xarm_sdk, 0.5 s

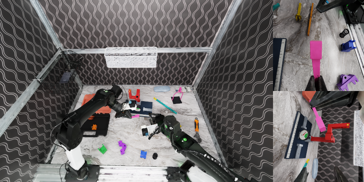R 269 -107 221, 74 55 -38, 39 11 91, 42. L 291 26 188, -20 -67 -71, -98 13 16, 8. Camera -82 -44 870, 66 4 -75, 3 -100 -3
right.set_servo_cartesian([269.1, -107.1, 220.8, 112.6, -7.8, 123.6])
right.set_gripper_position(381)
left.set_servo_cartesian([290.7, 26.1, 188.5, 167.3, -43.3, -88.7])
left.set_gripper_position(69)

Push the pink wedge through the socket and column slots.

right.set_servo_cartesian([258.1, -70.5, 219.6, 118.8, 3.4, 140.5])
right.set_gripper_position(372)
left.set_gripper_position(0)
